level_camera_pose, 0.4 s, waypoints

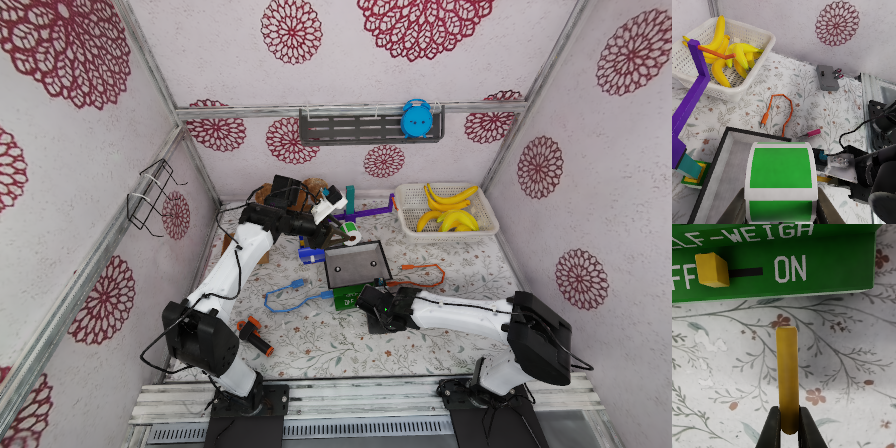R 118 827 307, -8 96 25, 99 5 10, 11. L 5 568 449, 85 50 16, 28 -17 -95, 40. Camera 881, -1 77 64, 100 2 0
R529707327492596525599505510011 L501642362585550516528483405040

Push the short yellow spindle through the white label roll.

R524672330449586507586550510000 L501642362585550517528484405000
